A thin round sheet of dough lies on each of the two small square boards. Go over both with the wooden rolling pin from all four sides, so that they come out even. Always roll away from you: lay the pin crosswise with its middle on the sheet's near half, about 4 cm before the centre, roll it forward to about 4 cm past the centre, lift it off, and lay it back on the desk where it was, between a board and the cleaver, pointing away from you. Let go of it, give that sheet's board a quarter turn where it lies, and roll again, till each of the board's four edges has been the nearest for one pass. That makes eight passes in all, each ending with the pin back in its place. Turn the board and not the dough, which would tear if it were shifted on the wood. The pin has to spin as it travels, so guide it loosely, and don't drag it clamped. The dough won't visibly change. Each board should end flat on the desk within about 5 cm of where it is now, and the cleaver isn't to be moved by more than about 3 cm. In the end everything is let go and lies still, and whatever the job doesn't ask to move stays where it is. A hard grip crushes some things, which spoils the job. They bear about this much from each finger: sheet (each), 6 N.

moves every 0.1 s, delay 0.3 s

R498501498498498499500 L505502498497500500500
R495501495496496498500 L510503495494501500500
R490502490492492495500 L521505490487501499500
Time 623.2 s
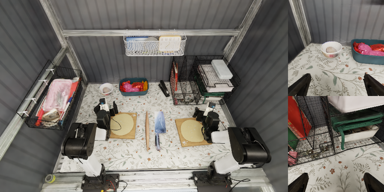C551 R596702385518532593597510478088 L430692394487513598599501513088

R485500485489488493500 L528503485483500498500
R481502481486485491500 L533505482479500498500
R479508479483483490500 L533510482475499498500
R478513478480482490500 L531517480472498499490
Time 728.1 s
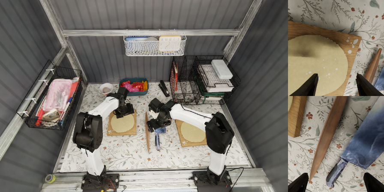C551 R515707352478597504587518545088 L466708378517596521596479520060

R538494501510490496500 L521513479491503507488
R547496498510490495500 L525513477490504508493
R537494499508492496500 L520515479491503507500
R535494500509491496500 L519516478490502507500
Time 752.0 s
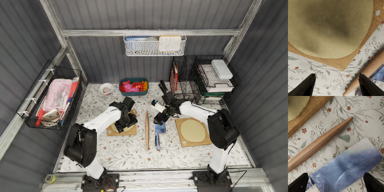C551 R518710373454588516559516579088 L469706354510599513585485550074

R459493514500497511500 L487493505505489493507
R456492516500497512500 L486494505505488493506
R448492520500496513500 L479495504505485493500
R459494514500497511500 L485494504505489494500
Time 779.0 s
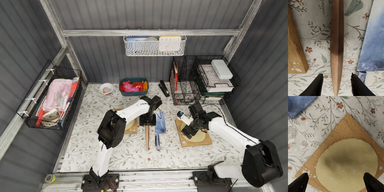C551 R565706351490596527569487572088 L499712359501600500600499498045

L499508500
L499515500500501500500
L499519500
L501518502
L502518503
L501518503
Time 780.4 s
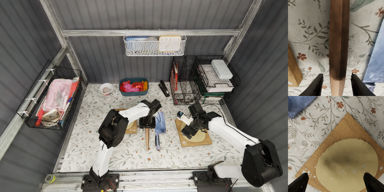C551 R565706351490596527569487572088 L499720358500600500600500498045

L499508500
L499507500
L499505499
hold
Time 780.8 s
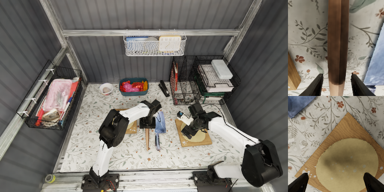C551 R565707351490596526569488572088 L499721359501600500600499498045

hold
hold
hold
L500499500500501500474
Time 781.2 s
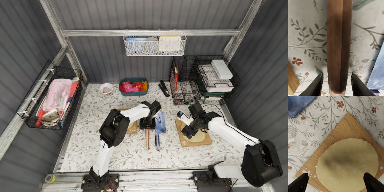C551 R565707351490596526569488572088 L499723358500600500600500497045

L500499500500501500474
L500499500500500500486
L500499500500500500493
L500499500500500500493
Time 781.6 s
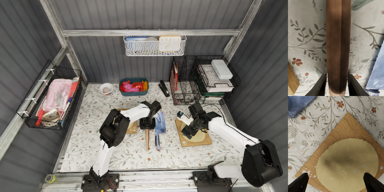C551 R565707351490596526569488572088 L499723358500600500600500497030

L500499500500500500493
L500493500
L500487500
L498472502501503500490
L495458503501506500490
L489453506503513500490
L481454506504519500490
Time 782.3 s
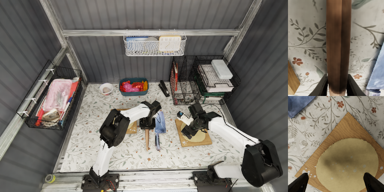C551 R565707351490596526569488572088 L498723358499600499600501496027

L474463506505524501490
L472472507505527501490
L471481506505529501490
L471487504504530502490
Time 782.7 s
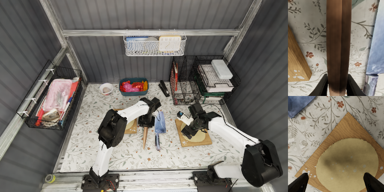C551 R565707351490596526569488572088 L495715359498600499599502484027

L473488507505530501490
L475486509507530500490
L477485511508531499490
L477485511508531499490
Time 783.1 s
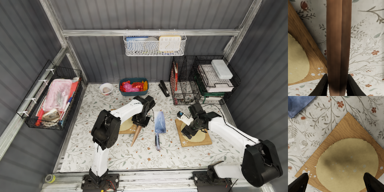C551 R565707351490596526569488572088 L486712359495600499591505458027

L478485513508531499490
L477486513508531500490
L478487512508531500490
L478487512508531500490
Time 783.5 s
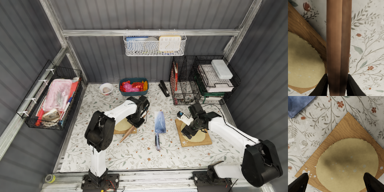C551 R565707351490596526569488572088 L477712361494600502575506435027

L478487512508531500490
L478486513508531499490
L478488512508531499490
L479490512508531499490
